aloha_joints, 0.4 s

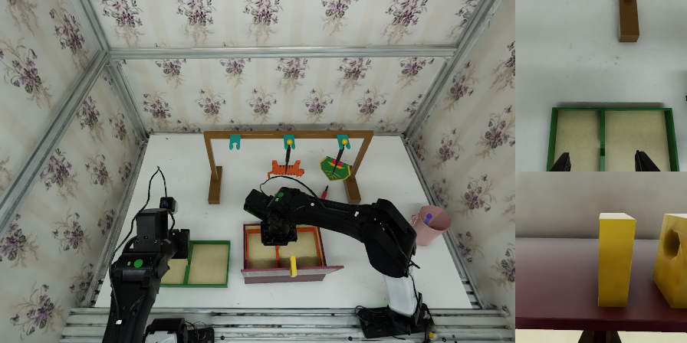R joints 52 117 90 -62 2 56, 246 0 61, 5 0 -100, -7 -100 0, 8. L joints -5 49 46 -49 1 0, 239 282 179, 63 -6 -78, -10 -99 0, 46. Camera -109 95 891, 61 -6 -79, -10 -99 0
[-0.080, 0.852, 0.800, -0.857, 0.012, 0.008, 0.48, 0.910, 2.049, 1.577, -1.082, 0.032, 0.972, 0.08]

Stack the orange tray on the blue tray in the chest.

[-0.080, 0.852, 0.800, -0.857, 0.012, 0.008, 0.48, 0.910, 2.049, 1.574, -1.078, 0.033, 0.972, 0.40]
